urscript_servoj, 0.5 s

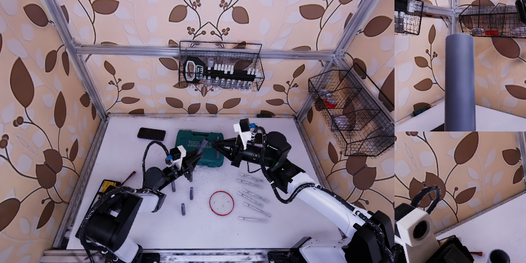R joints 31 78 57 20 -41 19, 300 4 340, 31 95 -2, 89 -30 -34, 3. L joints -23 92 27 82 31 -11, 320 62 254, 52 -82 25, -85 -53 2, 13. Camera -107 92 909, 63 -3 -77, -2 -100 3
servoj([0.5410, 1.3635, 1.0014, 0.3418, -0.7142, 0.3316]) # right
rq_move(246) # right
servoj([-0.4097, 1.6077, 0.4708, 1.4381, 0.5404, -0.1919]) # left
rq_move(220) # left

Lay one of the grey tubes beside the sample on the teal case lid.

servoj([0.5420, 1.4913, 1.1118, 0.3634, -0.7105, 0.3328]) # right
rq_move(255) # right
rq_move(255) # left
